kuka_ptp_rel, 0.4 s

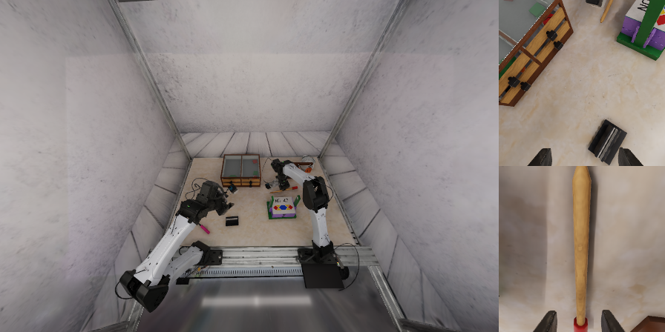R joints 22 128 106 -69 11 -80, 407 -180 56, 4 -19 -98, 98 19 0, 35. L joints -26 54 58 -54 12 26, 218 162 236, 49 -46 -75, -79 -59 -15, 50. Camera -117 59 902, 65 -1 -76, -1 -100 0

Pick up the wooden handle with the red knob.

R: PTP_REL {A1 0.02, A2 1.23, A3 -3.40, A4 4.75, A5 -0.02, A6 0.04}
R: GRIP(34.0)
L: GRIP(50.4)
